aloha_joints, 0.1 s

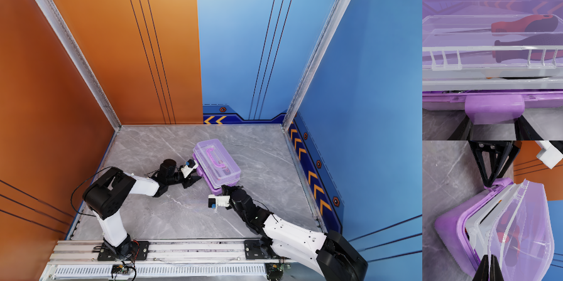R joints 46 52 12 15 17 -67, 238 -126 109, 81 42 -42, 48 -4 88, 4. L joints -32 106 40 37 29 14, 333 6 65, 40 -81 -43, -89 -45 1, 46. Camera -131 -65 883, 65 0 -76, -1 -100 0
[-0.554, 1.853, 0.706, 0.647, 0.501, 0.244, 0.49, 0.806, 0.916, 0.203, 0.254, 0.291, -1.169, 0.04]

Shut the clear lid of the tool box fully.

[-0.560, 1.837, 0.724, 0.573, 0.492, 0.251, 0.41, 0.816, 0.969, 0.182, 0.319, 0.313, -1.234, 0.00]
